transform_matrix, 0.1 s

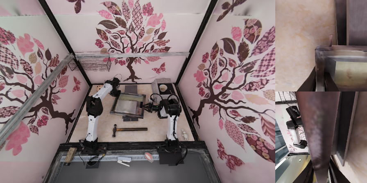R 335 -116 97, 13 99 0, -3 0 -100, 33. L 476 164 97, 19 -3 -98, -17 -99 0, 18. Camera -139 -58 899, 65 0 -76, -2 -100 -1
right matrix: 0.992 -0.033 0.125 0.335 -0.125 0.000 0.992 -0.116 -0.033 -0.999 -0.004 0.097; gripper: 0.033
left matrix: 0.968 -0.166 0.190 0.476 -0.163 -0.986 -0.028 0.164 0.192 -0.004 -0.981 0.097; gripper: 0.018

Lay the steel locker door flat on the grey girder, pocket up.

right matrix: 0.993 -0.052 0.110 0.335 -0.111 -0.003 0.994 -0.116 -0.052 -0.999 -0.009 0.093; gripper: 0.000
left matrix: 0.970 -0.156 0.188 0.475 -0.153 -0.988 -0.027 0.165 0.190 -0.002 -0.982 0.095; gripper: 0.000
